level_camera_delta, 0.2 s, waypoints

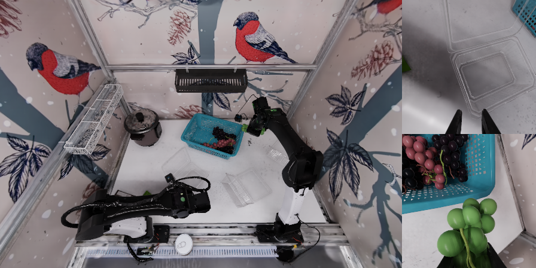R 275 681 599, -3 89 46, 42 -41 81, 28. L -95 753 277, -16 77 62, 86 -20 47, 19. Camera 880, 0 77 64, 100 0 0

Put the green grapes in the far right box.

R527505488495500511494 L500500500500500500501
